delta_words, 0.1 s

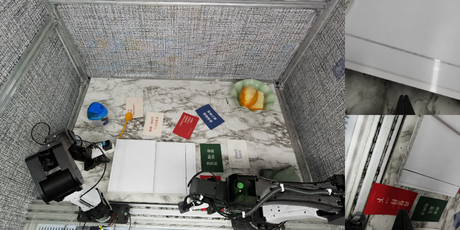R 103 786 182, -28 93 23, -32 -31 89, 0. L -289 871 345, 60 80 9, 26 -8 -96, 0. Camera 933, 0 83 56, 100 0 0

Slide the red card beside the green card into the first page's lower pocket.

R right 33 down 12 near 10 tipaway 3 cw 1 tipright 6 L left 4 up 9 near 5 tipnear 1 cw 1 tipleft 1
